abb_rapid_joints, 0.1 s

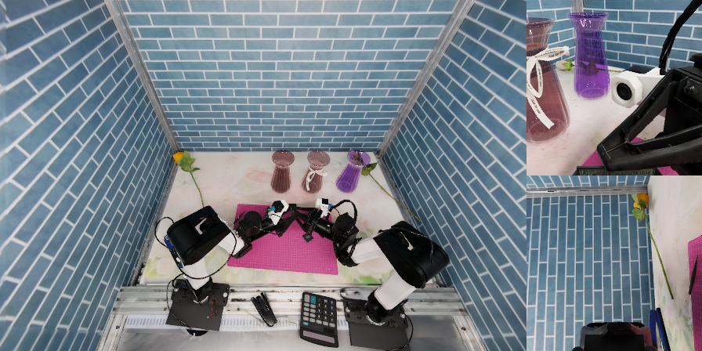R joints 34 97 21 75 -27 90, 282 -19 157, 48 88 -1, -2 0 -100, 35. L joints -43 98 23 74 12 0, 280 -6 154, 57 -82 -3, -82 -57 1, 35. Camera -149 59 887, 63 7 -77, 10 -99 0
T_ROB_R: MoveAbsJ [34.2,97.2,21.2,75.2,-27.2,90.3], vmax, fine, tool0;
T_ROB_R: g_MoveTo 35.1;
T_ROB_L: MoveAbsJ [-43.4,98.3,22.8,73.8,11.7,-0.3], vmax, fine, tool0;
T_ROB_L: g_MoveTo 35.0;

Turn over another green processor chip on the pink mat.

T_ROB_R: g_MoveTo 55.2;
T_ROB_L: g_MoveTo 0.0;
